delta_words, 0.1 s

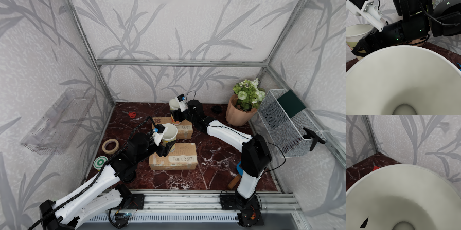R 29 628 589, -57 36 74, 79 0 61, 77. L -17 593 368, 69 28 67, 70 0 -72, 78. Camera 879, 1 76 65, 100 -1 0

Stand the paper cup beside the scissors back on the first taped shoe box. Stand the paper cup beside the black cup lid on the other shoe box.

R down 10 near 3 tipaway 1 tipleft 1 close 2 L down 39 away 5 tipnear 2 ccw 1 tipleft 2 close 1
